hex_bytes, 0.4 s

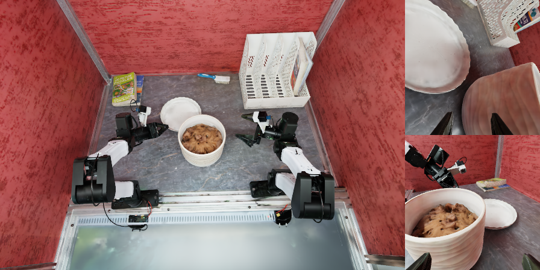R 156 763 440, -94 9 32, 32 -1 95, 89. L -185 834 476, 76 41 50, 59 -75 -29, 36. Camera 957, -1 89 46, 100 1 0

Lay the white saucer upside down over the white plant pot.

8038067FC8008008000008C26408B1A1C78651EA6C
